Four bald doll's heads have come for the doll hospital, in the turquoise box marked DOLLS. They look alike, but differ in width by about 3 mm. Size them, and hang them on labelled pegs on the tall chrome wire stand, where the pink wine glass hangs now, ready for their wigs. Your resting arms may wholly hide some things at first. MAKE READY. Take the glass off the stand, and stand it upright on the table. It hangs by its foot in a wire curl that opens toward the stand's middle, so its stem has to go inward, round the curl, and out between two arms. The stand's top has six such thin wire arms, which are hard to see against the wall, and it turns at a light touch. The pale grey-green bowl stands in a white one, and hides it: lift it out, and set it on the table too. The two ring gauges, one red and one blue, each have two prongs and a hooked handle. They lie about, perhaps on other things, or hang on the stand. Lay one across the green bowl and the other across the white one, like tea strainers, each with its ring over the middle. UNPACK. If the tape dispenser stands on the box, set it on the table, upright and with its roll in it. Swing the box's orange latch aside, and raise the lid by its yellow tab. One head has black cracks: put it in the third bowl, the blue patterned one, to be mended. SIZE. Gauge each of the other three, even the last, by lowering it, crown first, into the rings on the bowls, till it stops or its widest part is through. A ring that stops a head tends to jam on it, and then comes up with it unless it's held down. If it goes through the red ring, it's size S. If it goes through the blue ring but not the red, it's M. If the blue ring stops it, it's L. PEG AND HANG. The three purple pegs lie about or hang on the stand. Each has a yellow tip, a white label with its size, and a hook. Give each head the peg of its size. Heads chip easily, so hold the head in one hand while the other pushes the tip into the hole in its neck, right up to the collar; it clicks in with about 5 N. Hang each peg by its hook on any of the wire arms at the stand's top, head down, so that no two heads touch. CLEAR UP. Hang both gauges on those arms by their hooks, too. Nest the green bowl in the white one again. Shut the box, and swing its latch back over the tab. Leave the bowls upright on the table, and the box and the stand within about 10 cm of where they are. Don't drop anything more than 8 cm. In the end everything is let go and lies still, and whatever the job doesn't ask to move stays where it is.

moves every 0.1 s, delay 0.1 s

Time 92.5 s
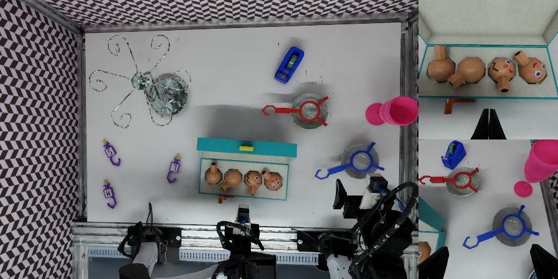C597 R579716214500572570600500500093 L501739188505571570600499494000

L497501500
hold
hold
hold
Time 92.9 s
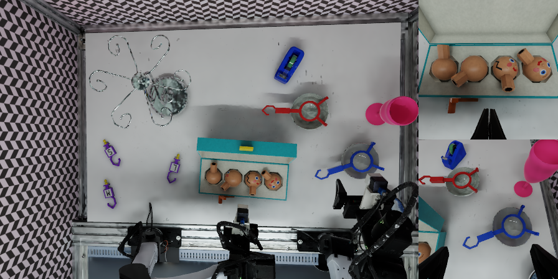C597 R579716214500572570600500500093 L500739188504571570600501494000

hold
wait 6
R498507494496508501460 L487495504500501501500
R496514488492516502460 L474492507500503503500
R477521484488517503460 L451486513500504504500
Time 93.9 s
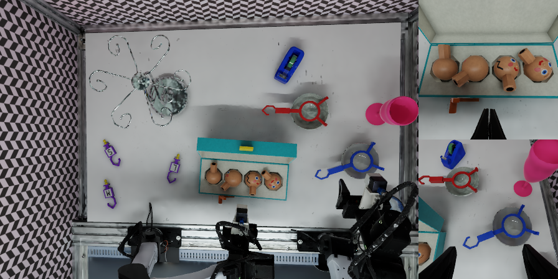C597 R577717213501573568600500499054 L497739188504571570600501493000

R465527482486518503479 L437482519499503505500
R450531481484514503488 L428481521498504505500
R446533482483514503500 L427482520497505506500
R442533482481513503500 L430484518497508506500
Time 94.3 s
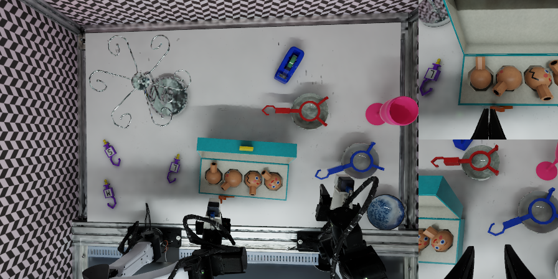C597 R559723208498581558600503499033 L477732194504571570600500494000

R439530482482512504500 L434485518496510506500
R438529481482511504500 L440483518497514505500
R437529480481509504500 L445481519498517504500
R439528479481508503500 L447479521501517503500
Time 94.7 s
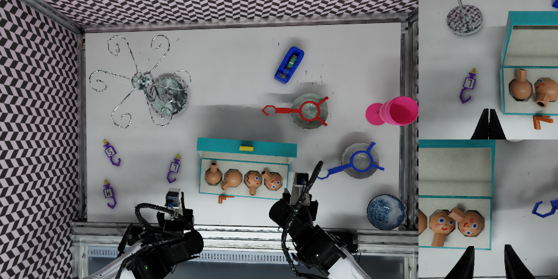C597 R536734202499592540600502497033 L451725201504572569600499494000

R440529478481506501500 L449476525503517502500
R449526481483505500500 L453478524503514502500
R457522484486503499500 L459478525504512502500
R472516489490502498500 L470477522505508500500
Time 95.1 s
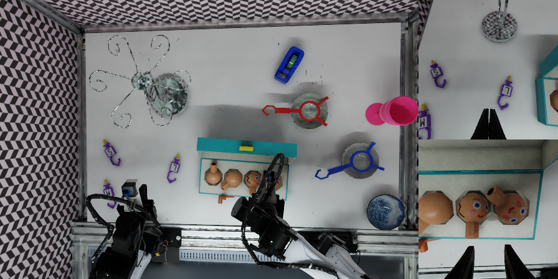C597 R516742197499597524600502495033 L424721206497574568600501503000

R482512492493501497500 L474477521506502499500
R493508494495501497500 L488482517506504499500
R500506495497501497500 L498483514506505500500
R505505495497501496500 L505484512507506500500
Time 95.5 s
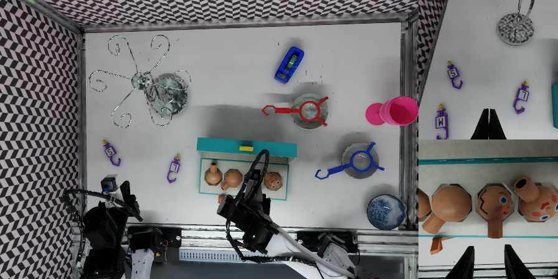C597 R508745196498598519600503495033 L414719208495575566600501507000

R505505496497500496500 L505483512507505500500
R506505496497500496500 L504484512506504500500
R506505496497500496500 L503484512506504500500
R506505496497500496500 L503486511506503500500
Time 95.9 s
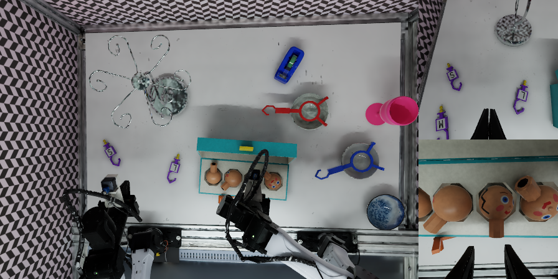C597 R508745196498598519600503495033 L415718209497574568600501504000

R506504497498501497500 L502492507504502500500
R504502498 L501497503
R503501499
hold
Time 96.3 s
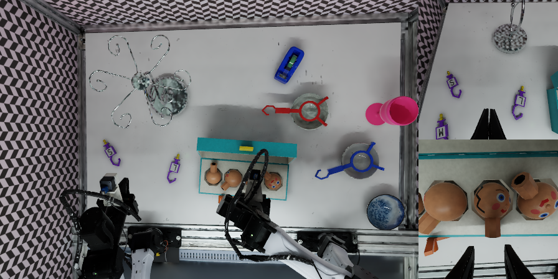C597 R509746195501599517600500494033 L415715212498570571600501502000

hold
hold
R498509505505500502500
R494517510509501503500
R496523509509500503500
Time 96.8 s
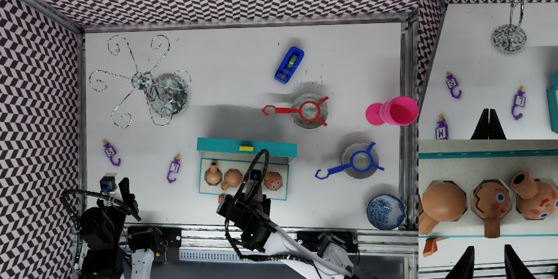C597 R509748195501599517600500494033 L415715212498570571600501501000

R496522509508499503500
R499519507505500501500
R502517505503500499500
R502512505503500499500
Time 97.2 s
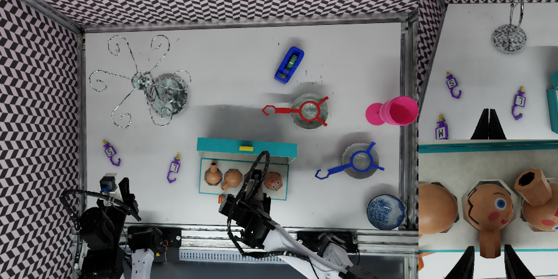C597 R510754195501598520600501494033 L415715212498570571600501501000

R502509504503500499500
R501505505503500499500
R501503505503500499500
R501503505503500499500
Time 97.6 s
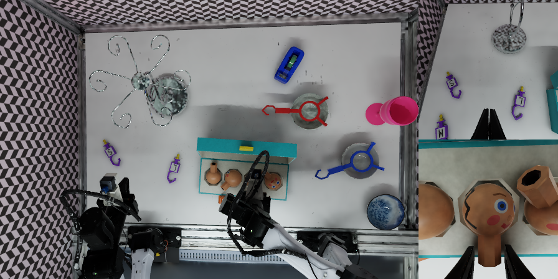C597 R510756195501598520600500494033 L415715212498570571600501501000

R501502505503500499500
R501502504
R502502502
R501502501
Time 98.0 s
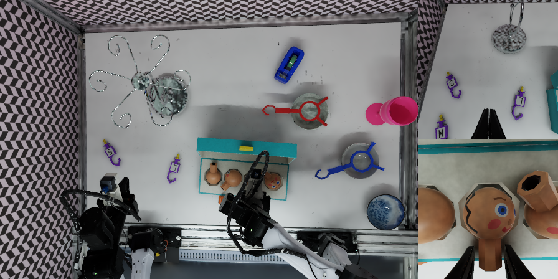C597 R510757196502598522600500494033 L415715212498570571600501501000

hold
hold
hold
R500499500500499500494
R500499500500499500494
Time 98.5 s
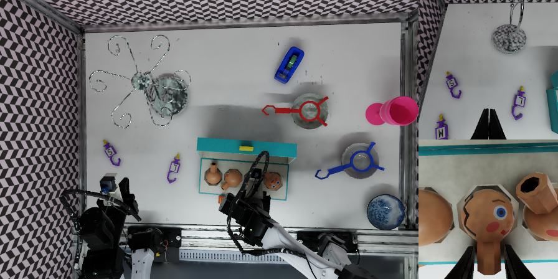C597 R510757197502597523600499494032 L415715212498570571600501501000

R500500500500499500488
R500499500500499500488
R500499500500499500488
R500499500500499500488
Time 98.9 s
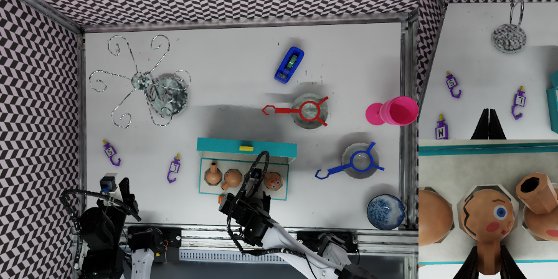C597 R510757197502597523600499494022 L416715211498571571600501501000

R500500500500500500494
R500500500500500500494
R500500500500500500494
R500500500500500500504
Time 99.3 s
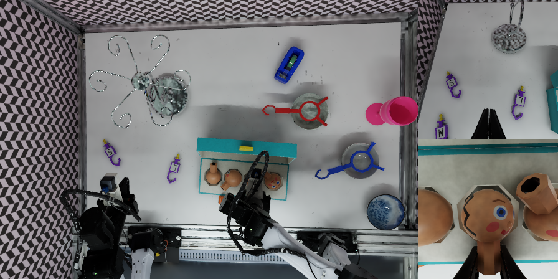C597 R510757197502597523600499494022 L416715211498571571600501501000

R500499500
hold
R506489496499500498500
R512478493497500495500
R513466493497501495500
R510456494498502497500
R509450486498500498500
R506447480499498499500
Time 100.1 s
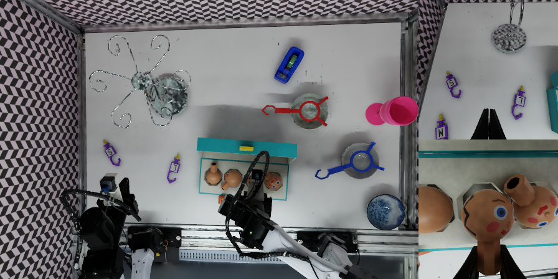C597 R512750196506598520600495494022 L416715211498571571600501501000

R515455477496491498500
R525465478493486497500
R551477483488479494500
R568484486484473492500
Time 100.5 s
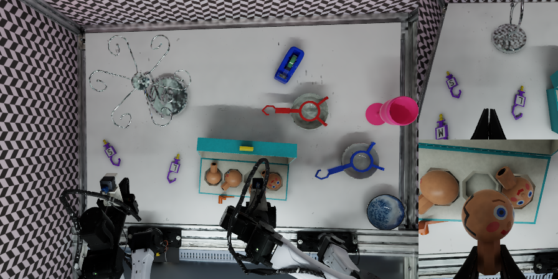C597 R516737190505598518600493507022 L416715211498571571600501501000

R585489490482470490500
R590490489481468488500
R589491490481465488500
R587491490481464488500
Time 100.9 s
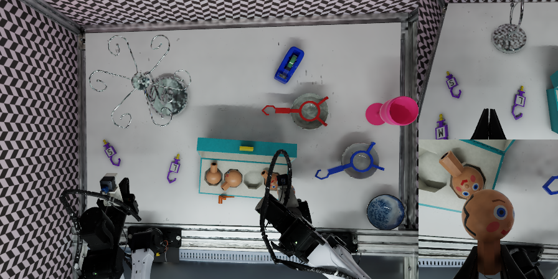C597 R541734192512599507595486527022 L416715211498571571600501501000

R587492492481463488500
R586491494482463488500
R587491497482463488500
R587492500483463488500
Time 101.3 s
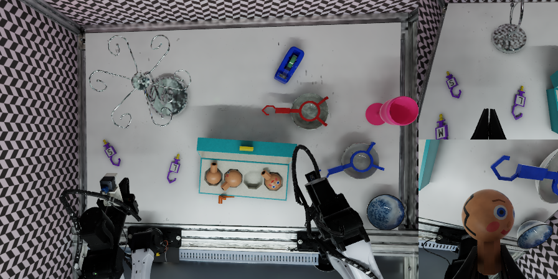C597 R569733193523597496584482551022 L416715211498571571600501501000

R588492500482463488500
R587493500482464488500
R584497493481468490500
R581503486480472491500
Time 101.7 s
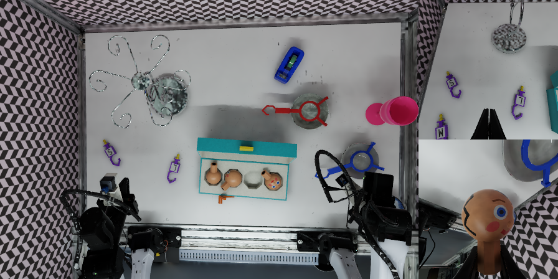C597 R597731192536593488568484572022 L416715211498571571600501501000

R567508479481478495500
R555511475483483497500
R535510478488490500500
R521509480492497502500
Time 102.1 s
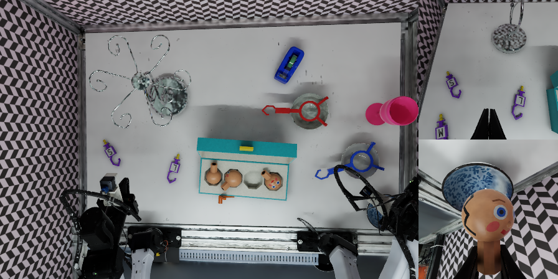C597 R618734184542587477556495582022 L416715211498571571600501501000

R509505489495498502500
R503503495498499502500
R501501498
hold
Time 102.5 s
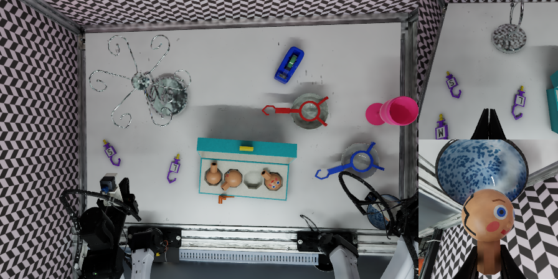C597 R622735181542587473555499584022 L416715211498571571600501501000

R500501498
hold
hold
hold
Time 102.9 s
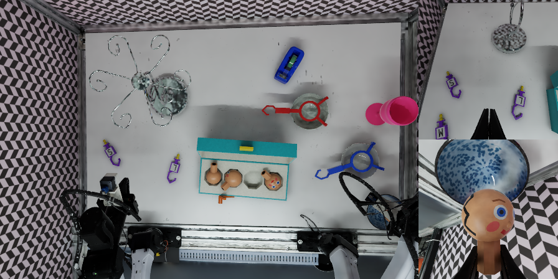C597 R622735180542587473554500584022 L416715211498571571600501501000

hold
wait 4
R501512504502500499500
R504524508505500497500
R503533507504500497500
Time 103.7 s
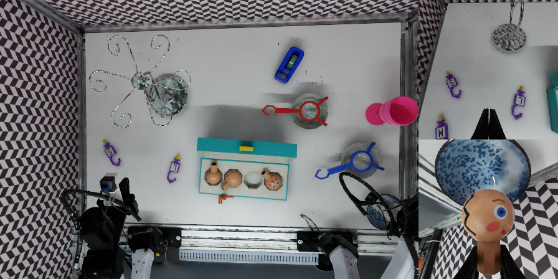C597 R622737180541587473555500584022 L416715211498571571600501501000

R504534507505500497500
R502527505503500498500
R499522501501500499500
R500512502
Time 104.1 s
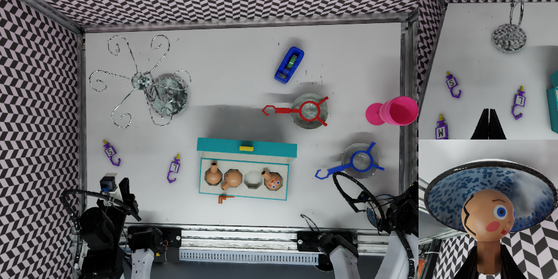C597 R621748179541587472555501584022 L416715211498571571600501501000

R501505503
R502500505
R502499504
R501499503
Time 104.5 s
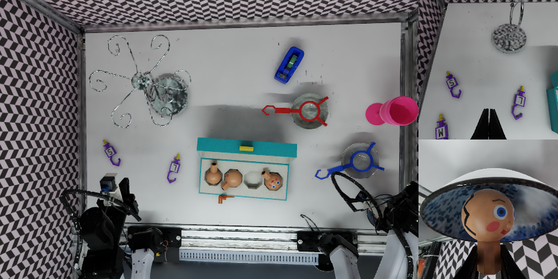C597 R621751178541587472555501584022 L416715211498571571600501501000

R501499503
R501499503
R501499502
hold
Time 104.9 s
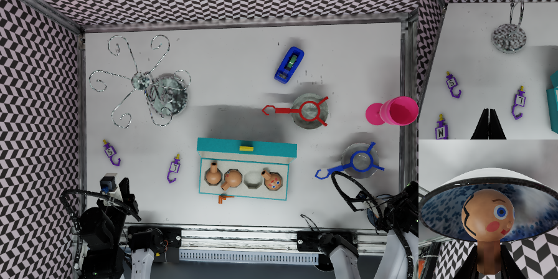C597 R621751179541587472555501584022 L416715211498571571600501501000

hold
hold
hold
hold
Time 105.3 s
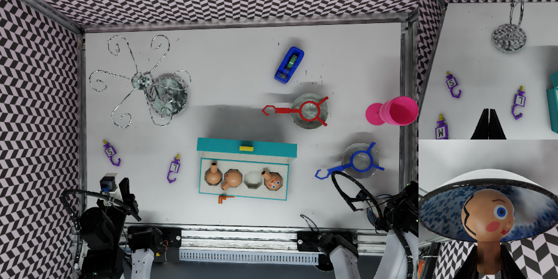C597 R621751179541587473555500584022 L416715211498571571600501501000

R497499496498501501515
R495499493497503502515
R487487494497503503510
R480475496496503504500
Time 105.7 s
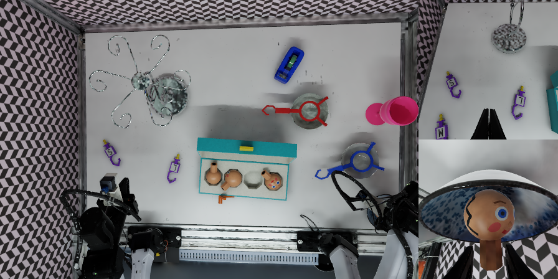C597 R621751179541587472556501583036 L416715211498571571600501501000

R467472503499497505500
R455476505501492507500
R436487502504484510500
R424494502505478512500
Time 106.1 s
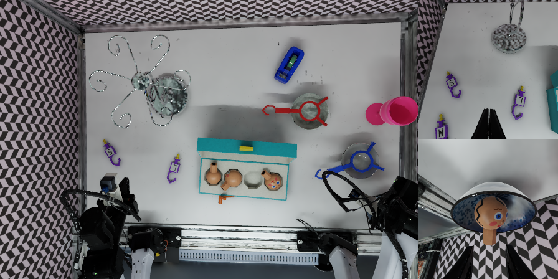C597 R609743184541589479546500589036 L416715211498571571600501501000

R417498504506474513500
R415503503505472513500
R414504506505471513500
R414504510507470513500
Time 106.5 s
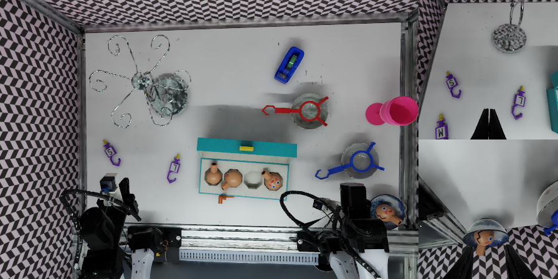C597 R582741190536593505506493600036 L416715211498571571600501501000

R413503511507468513500
R411500515507466513500
R408498515506465514500
R405496514504464516500
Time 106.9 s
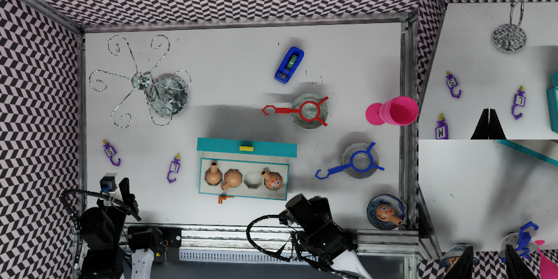C597 R558743192523595520469488594036 L416715211498571571600501501000

R408495509497468516500
R410495505490470515500
R412494504482476515500
R414494501475480515500
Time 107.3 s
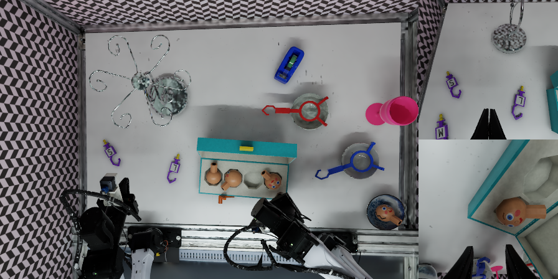C597 R530742194505598521442486581036 L416715211498571571600501501000

R415497504473484515500
R418500505472486516500
R431505506475489514500
R443507507477492512500
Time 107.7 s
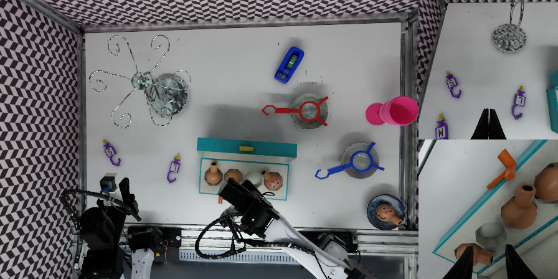C597 R502743199491600499432495573036 L416715211498571571600501501000

R461507507484495509500
R474506508489497506500
R488503502493498504500
R495499500494499503500
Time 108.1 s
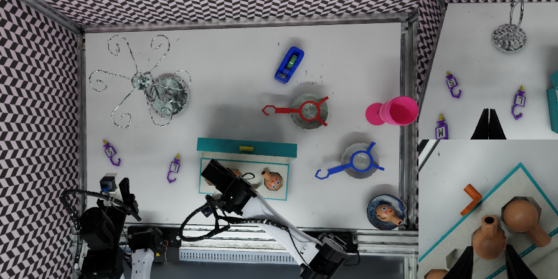C597 R489746203484598486430499571036 L416715211498571571600501501000

R499498498495499502500
R499498499496499502500
R499498499496499502500
R499499499496499502500
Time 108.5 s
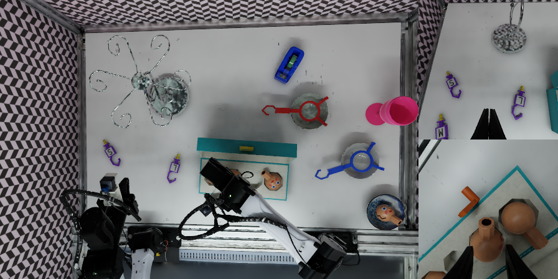C597 R488746203483597485430499571036 L416715211498571571600501501000

R500500499496499501500
R497510500499502500500
R493519501502505499500
R492524499503504499500
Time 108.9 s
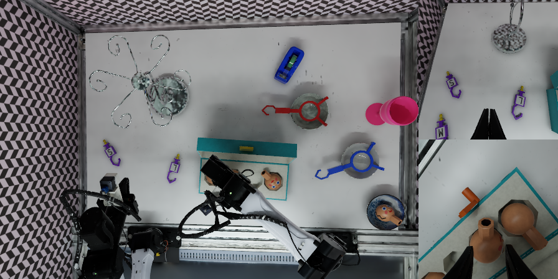C597 R488746203482597483430500571036 L416715211498571571600501501000

R494528497502504498500
R497527493502502497500
R499524491501501496500
R500516494501501497500
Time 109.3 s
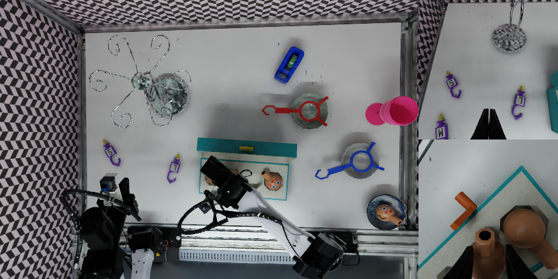C597 R487753202483597482431501572036 L416715211498571571600501501000

R500511498502501498500
R500507500502501498500
R501507500502501498500
R501506499502501498500
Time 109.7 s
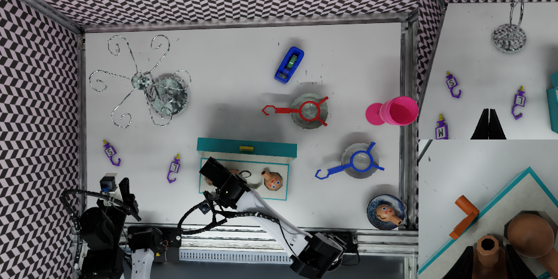C597 R487755201484597482431502572036 L416715211498571571600501501000

R501506499502501498500
R501505499502501498500
R500503499
R500502501
hold
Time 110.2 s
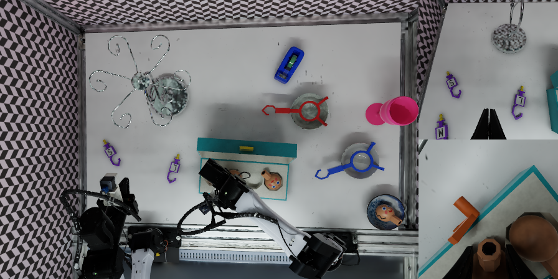C597 R487756201485597483431502573036 L415715211498571571600501501000

hold
R501500500500500500494
R501500500500500500494
R501500500500500500488
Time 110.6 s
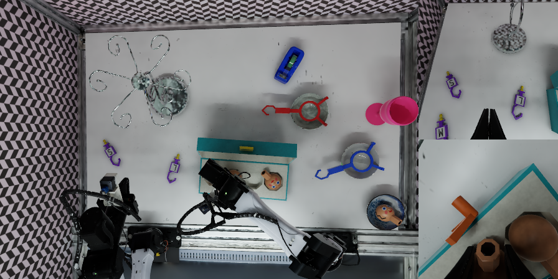C597 R487756201485598484432502573032 L415715211498571571600501501000

R500499500500500500488
R500499500500500500488
R500499500500500500488
R500499500500500500494
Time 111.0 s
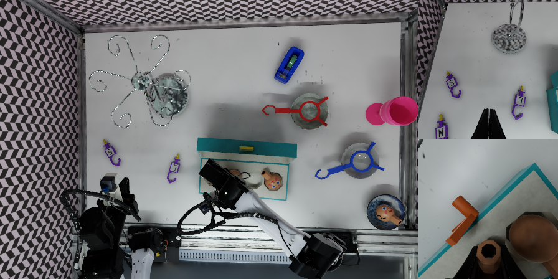C597 R487757201485598484432502573022 L415715211498571571600501501000

R500499500500500500494
R500499500500500500494
R500499500500500500504
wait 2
R505488496498500498500
R510477492497500496500
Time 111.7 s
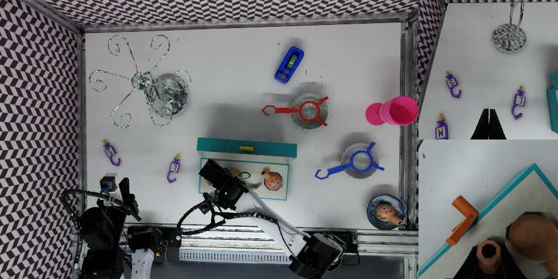C597 R487757201486598484432502573022 L415715211498571571600501501000

R510465492497501496500 L498499501500498500500
R509458493497502496500 L495499501501495500500
R503452489499503499500 L504498503503495499500
R498448486501504502500 L514498505506495499500
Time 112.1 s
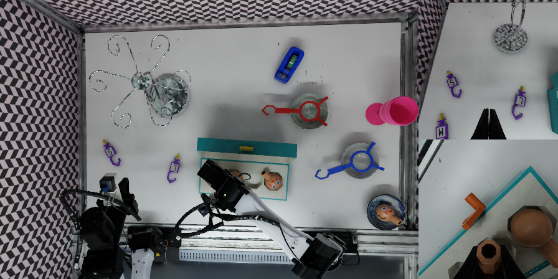C597 R488748200488598482433506574022 L415715211496571571600501504000

R499453490504510509500 L540500507509501497500
R501455496507515515500 L556503508511504496500
R522462506508527520500 L570503507512508495540
R537469515508535524500 L574502508513508494540
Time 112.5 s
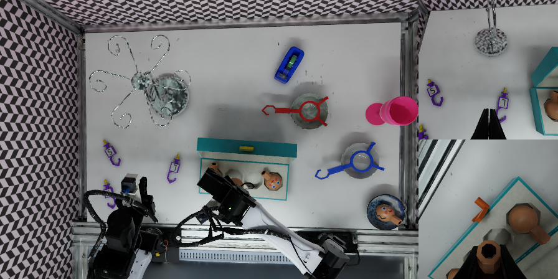C597 R489739197482597486439500579022 L432716212508566574599499490007

R554476520507542525500 L576502507513509494536
R559476524508545527500 L579503508512511494511
R558477520508545528500 L581503506512512494506
R558478518508544528500 L584501505512515494500
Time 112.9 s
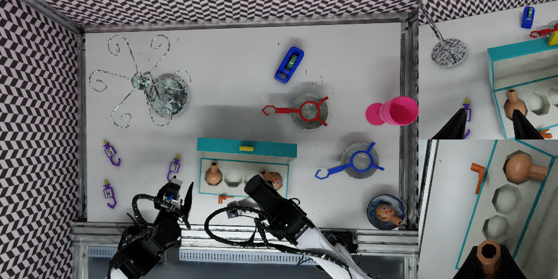C597 R512736199465593504478488597022 L461720211527560575594499467049

R557480516508542528500 L585501503512516494500
R557481516508540528500 L586499501512518494500
R557481516509539528500 L586500499511518494500
R556480517510537527500 L588498498511519494500
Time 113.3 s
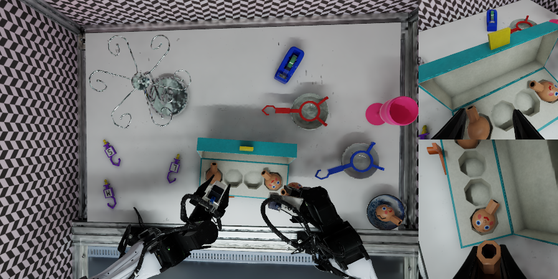C597 R536733203454583531531483594022 L488726211542556572586502449049

R557479519512537527500 L590494498511521493500
R558478521514537526500 L591494496510522493500
R559478522515537523500 L590498496506524494500
R560477522515535521500 L590502495504525496500
